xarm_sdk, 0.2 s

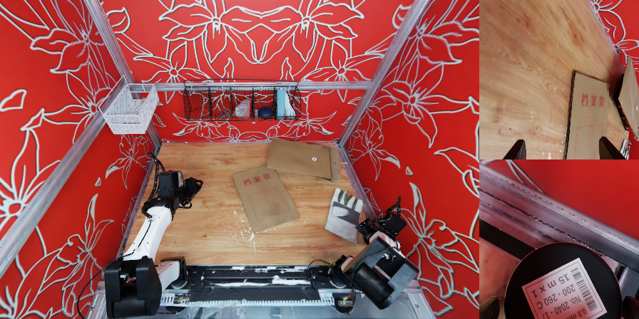R 142 -511 24, 24 -48 -84, -89 -46 1, 97. L 324 257 156, 69 -34 -64, 34 -62 71, 59. Camera -130 65 881, 65 0 -76, 0 -100 -1
right.set_servo_cartesian([142.0, -511.4, 23.6, 179.6, -32.4, -62.4])
right.set_gripper_position(846)
left.set_servo_cartesian([324.4, 256.7, 155.7, 132.0, -17.9, 48.1])
left.set_gripper_position(519)

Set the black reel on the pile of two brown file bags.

right.set_servo_cartesian([142.6, -516.6, 14.6, 179.4, -32.4, -62.1])
right.set_gripper_position(850)
left.set_servo_cartesian([324.3, 256.6, 155.7, 132.0, -17.9, 48.1])
left.set_gripper_position(528)
